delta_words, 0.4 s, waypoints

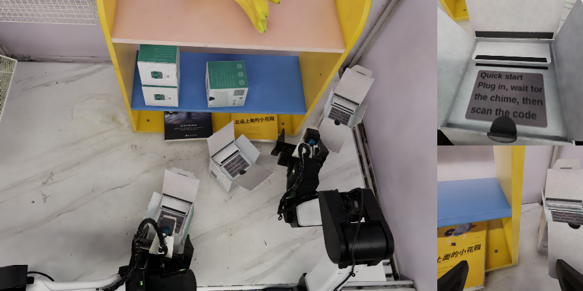R 296 848 435, 20 19 96, 98 2 -20, 94. L -59 881 165, 13 56 82, 98 6 -20, 93. Camera 950, 7 90 43, 100 -8 0

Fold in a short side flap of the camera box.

R right 0 L left 5 up 40 near 41 cw 3 tipright 1 close 8
